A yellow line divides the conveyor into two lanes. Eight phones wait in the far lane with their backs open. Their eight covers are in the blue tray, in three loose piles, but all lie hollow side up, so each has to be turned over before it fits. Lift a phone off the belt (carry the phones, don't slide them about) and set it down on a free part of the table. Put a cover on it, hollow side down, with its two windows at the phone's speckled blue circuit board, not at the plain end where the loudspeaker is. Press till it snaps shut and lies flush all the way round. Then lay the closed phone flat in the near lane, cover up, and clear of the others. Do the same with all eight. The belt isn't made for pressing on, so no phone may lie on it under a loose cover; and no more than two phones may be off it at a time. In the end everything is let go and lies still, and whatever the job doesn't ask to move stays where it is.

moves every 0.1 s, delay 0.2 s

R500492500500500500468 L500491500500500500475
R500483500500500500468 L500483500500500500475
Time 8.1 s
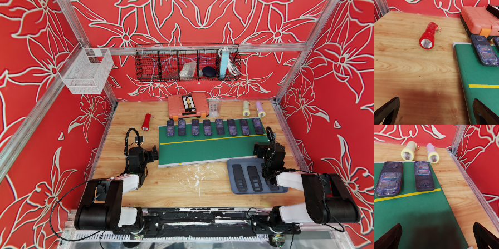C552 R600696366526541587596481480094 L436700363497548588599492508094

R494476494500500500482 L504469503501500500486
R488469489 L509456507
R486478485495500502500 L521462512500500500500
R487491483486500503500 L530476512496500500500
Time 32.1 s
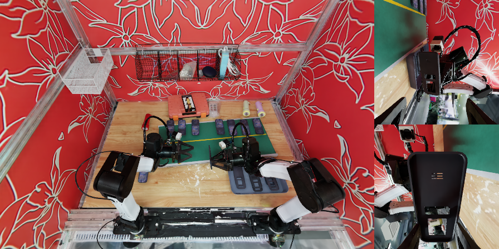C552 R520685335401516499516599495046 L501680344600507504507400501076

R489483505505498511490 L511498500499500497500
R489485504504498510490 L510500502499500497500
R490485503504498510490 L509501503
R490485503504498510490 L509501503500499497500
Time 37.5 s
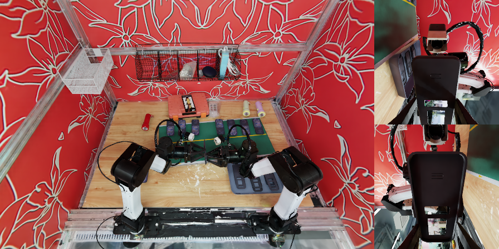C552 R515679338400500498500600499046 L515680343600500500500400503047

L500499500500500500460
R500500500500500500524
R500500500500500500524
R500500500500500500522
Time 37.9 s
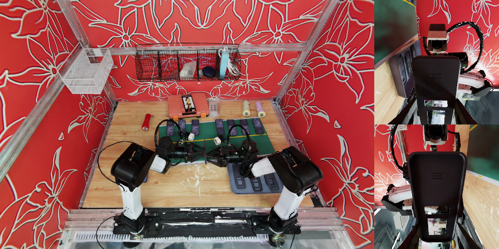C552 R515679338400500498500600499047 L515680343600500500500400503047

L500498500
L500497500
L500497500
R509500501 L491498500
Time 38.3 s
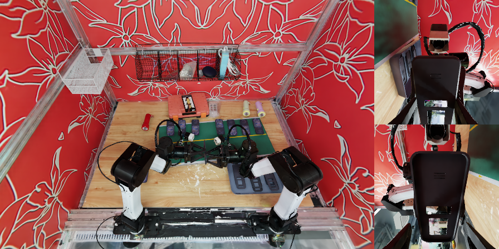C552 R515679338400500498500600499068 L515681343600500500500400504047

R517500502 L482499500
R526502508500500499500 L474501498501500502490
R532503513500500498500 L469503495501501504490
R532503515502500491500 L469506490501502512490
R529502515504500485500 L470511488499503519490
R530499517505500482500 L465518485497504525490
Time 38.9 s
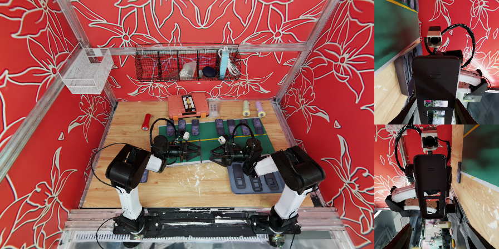C552 R523682342400503501503600496068 L507679345600503503503400500047

R535506517503500481500 L459525485494504529490
R541516517499501479500 L451534482491503532490
R546519517498502478500 L443536477490502536490
R547518518498502477500 L438532473492502538490
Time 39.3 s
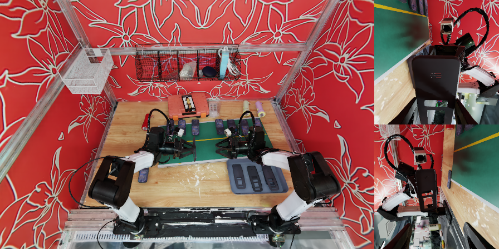C552 R529679349401515504515599505068 L501679346598519504519402495047

R547520516497502477500 L435528469493503539490
R544521511496501478500 L436526467492504539490
R540519508496501479500 L440526465491505537490
R539516511497501480500 L447525466490505533490
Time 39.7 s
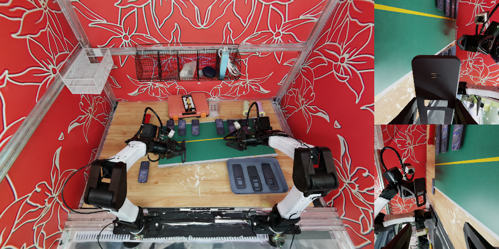C552 R544683361407536510537593507068 L483685346585552508552415498047

R540513515499501480500 L449523470491503531490
R541511517499502481500 L450519475493502531490
R541511518499502481500 L450515479495501530490
R541510518499503481500 L450514482495501530490
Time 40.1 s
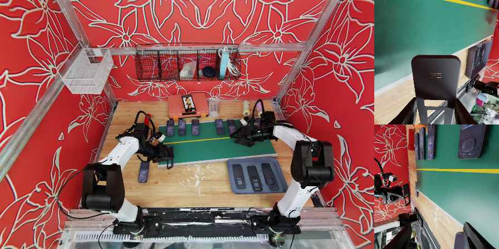C552 R555686368416553513554584508068 L468691340564577503577436500047

R541510519499503481500 L448514483495500530490
R541510519499504481500 L449514484495499530490
R542510520499504481500 L449513484495499530490
R543510520499504481500 L452512485495499528490
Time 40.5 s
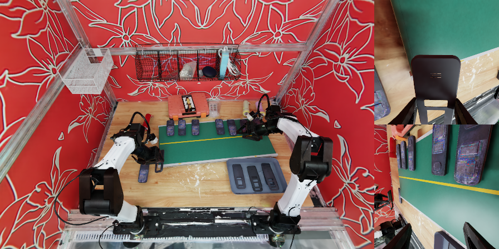C552 R566689377428567518569572509068 L454695338539592503592461499047

R543510521499504481500 L455512484495498527490
R543510520499504480500 L463512484495498525490
R543510519499505479500 L470511484495498523490
R540510517499505479500 L476513485495498516490
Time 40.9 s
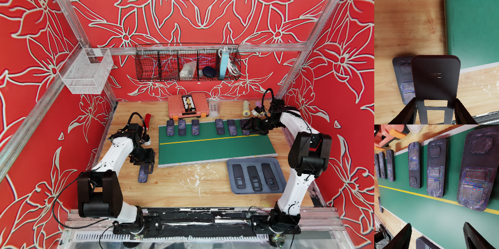C552 R577692386443579523582557508068 L442696337514599504599486499047

R538509515499505479500 L480515486495497509490
R535509513499505481500 L484516487495497505490
R532509511499505483500 L487516489496497502490
R528509508499505485500 L492515490496498501490
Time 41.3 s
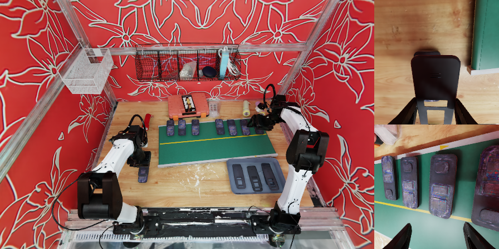C552 R587694393460588526592540506068 L436699335502600502600498500047

R525508508500504485500 L495516490496499501490
R521507508501504485500 L497516490496499501490
R518505509502504485500 L497517490495499500490
R517504508502504486500 L498517490495498500490
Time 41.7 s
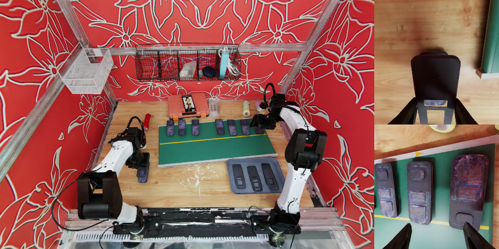C552 R593697395474593527597526503068 L435701335501600503600499500047

R513505506501504487500 L498518490495498500490
R511507504500504488500 L498517489494498500490
R511508503500504489500 L498514489494498500490
R511509502500504489500 L498512489494498500490
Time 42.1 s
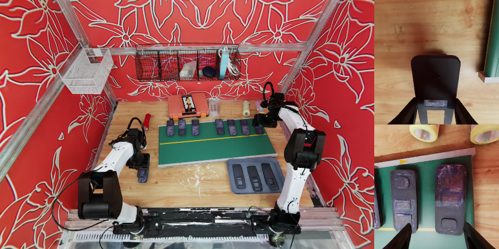C552 R597698398487594531599513502068 L435704335501600504600499499047

R511510502500504489500 L498511488494498500490
R509508501499504492500 L498511487493498500490
R507506500499504495500 L498511487493498500490
R505505498499503498500 L498509489494498500490
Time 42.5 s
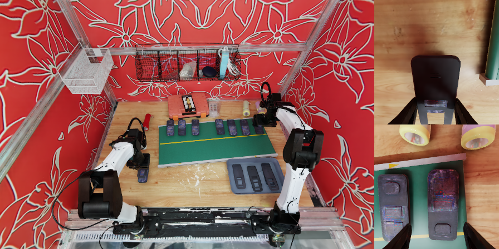C552 R598699399496594533600504501068 L435704336501600505600499499047

R504505497498503499500 L498506492496498500490
R503506497498503500500 L499502496
R503505496498503500500 L500501497
R502505496 L500500498
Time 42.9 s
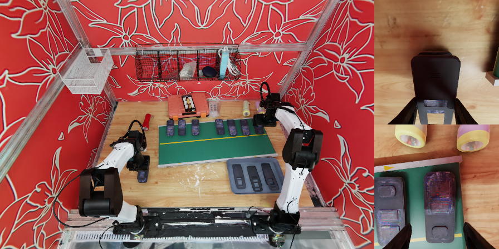C552 R599699400499594533600501500068 L434706333501600500600499500047

R502504497 L500500498
R502503498 L500500498
R501501499
hold
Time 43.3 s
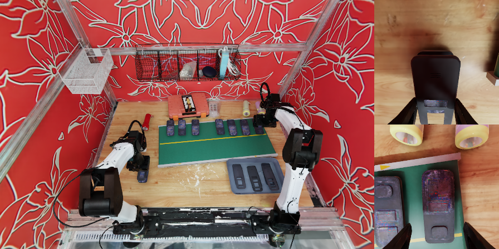C552 R599700399499595532600501498068 L434706333501600500600499501047

hold
hold
hold
hold
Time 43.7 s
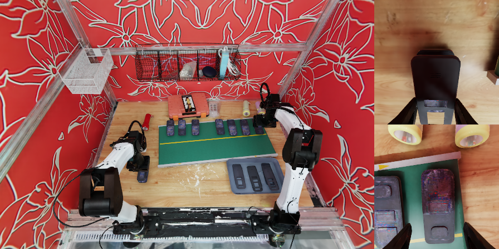C552 R599701399499595532600501498068 L434706333501600499600499501047

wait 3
R501503502501499500500 L500502501
R501507503 L499504501
R501507503 L499504501
R500510503501498500500 L499505501
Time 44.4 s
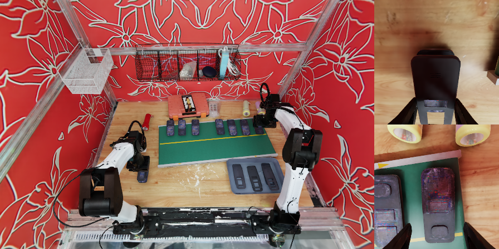C552 R599701399499595532600501498068 L434707333501600499600499501047

R499511503 L500505502
R500511503502497500500 L500506503
R500511504502497500500 L500506504
R500510504502497500500 L500507504
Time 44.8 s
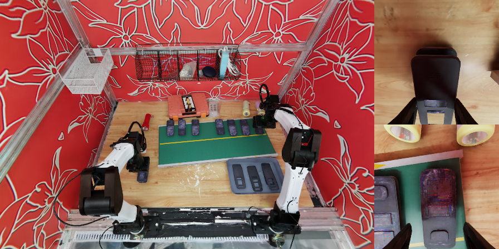C552 R599703399499595532600501498068 L434708332501600498600499502047

R501509505503497500500 L500508505
R501509505503498500500 L500510504
R501510504502498500500 L500512502
R501506504 L500513502
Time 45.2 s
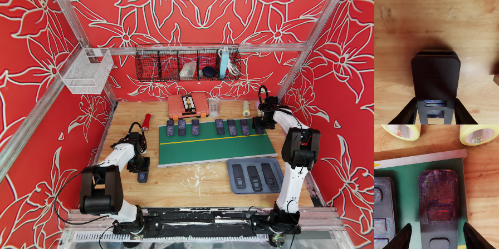C552 R599706400499595532600501500068 L434710332501600499600499502047

R501504503 L500516501
R501503502 L500519500
R501502501 L500522501
R501503501 L500523500
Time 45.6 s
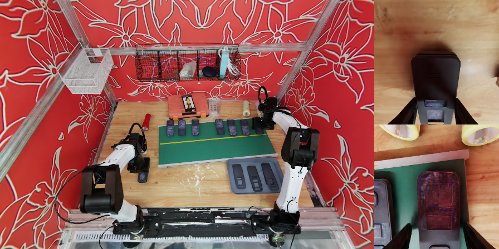C552 R599707401499594533600501500068 L434711332501600499600499502047

R501502501 L500526500
L500529500
L500530502
L500530503
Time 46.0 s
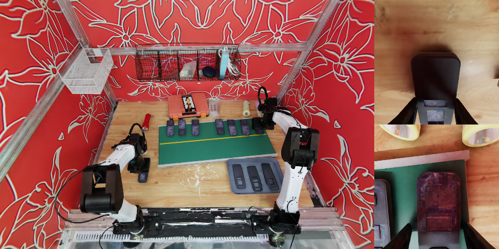C552 R600708401500594534600500501068 L434711332501600499600499502047

L500533503
L500535503
L500537503
L500540503
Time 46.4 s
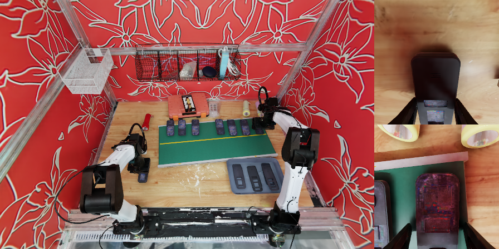C552 R600708401499594534600501501068 L434712332501600500600499502047

L500500500500500500490
hold
L500502499
L500505499
L500505499
R500500500500500500460 L500505499
R500500500500500500460 L500505499
R500500500500500500460 L500505499
R499500500500500500460 L500505499
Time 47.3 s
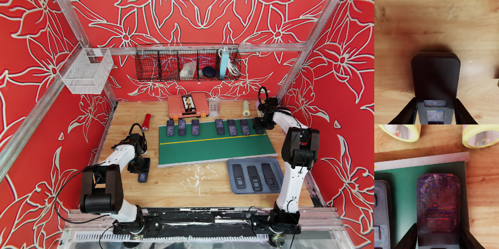C552 R600708401499594534600501501047 L434711332501600499600499502047

R499500500500500500460 L500505499
R499500500500500500460 L500505499
L500505499
L500505499
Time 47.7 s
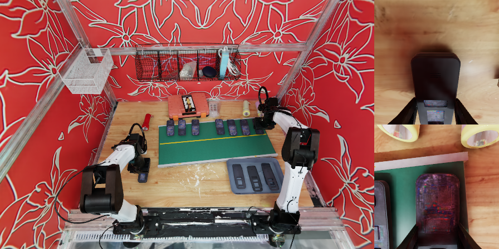C552 R600708401499594534600501501047 L434711332501600499600499502047

R500492499 L500505499
R499483499500499500490 L500505499
R499469497 L500505499
R498456496500497500490 L500505499
R492451489502497500490 L500505499
R486449482503497500490 L500505499
R480455472504492500490 L500505499
R475459468505488500490 L500505499
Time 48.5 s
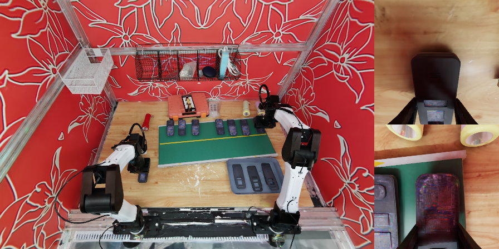C552 R599702398498595530600501502047 L434711332501600499600499502047

R471467466505484500490 L500496499
R470473468505483500490 L500488499
R471476470506484500490 L500474499
R471477472508485500490 L501460500
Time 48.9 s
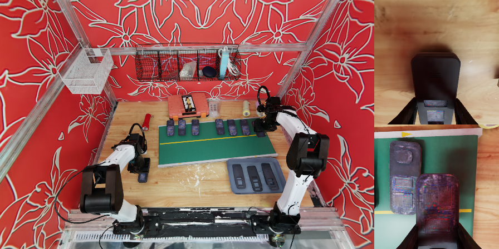C552 R592697385494596527599503514047 L434711332501600499600499502047

R471477473508486500490 L507453506
R471477474509487500490 L514451508503499500490
R471478474509487500490 L526462507
R472480473508487501490 L536472508501498500490
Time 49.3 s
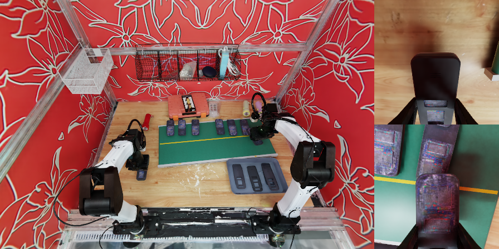C552 R584696373490596526596503527047 L435701334501600498600499503047

R472481473508487501490 L541482509
R472481473508488501490 L542490512500496500490
R472483472507488501490 L541495514500496500490
R471483471507488501490 L542496516501495500490
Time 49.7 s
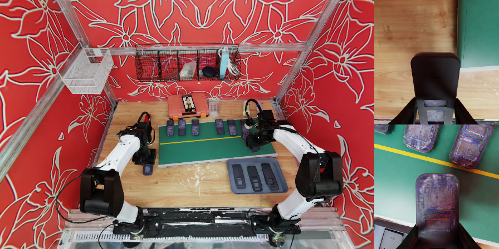C552 R577696363487596525593503537047 L445695336501600499600499501047

R472484471507488502490 L542494517503495499490
R472485470506488502490 L543494518503495499490
R472485470506488502490 L543494518503496499490
R472486470506488502490 L544495518503496499490
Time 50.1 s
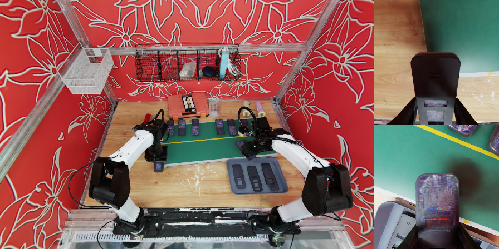C552 R567695351483595524587503550047 L460695341500600498600500503047

R472488469505488502490 L544495517502496499490
R473489469504489502490 L544494516502496499490
R471490470504488502490 L544494516502496499490
R470491470503487501490 L543495515502497499490
